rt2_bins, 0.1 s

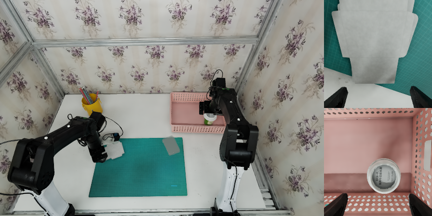R 487 -339 124, 36 -2 -93, -8 -100 -1, 87. L 300 230 47, -2 0 -100, -89 -46 2, 87. Camera -115 -77 881, 64 0 -76, -1 -100 0

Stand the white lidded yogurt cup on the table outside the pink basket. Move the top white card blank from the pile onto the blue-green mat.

0 128 128 128 128 128 128 0 128 128 128 128 128 128 0
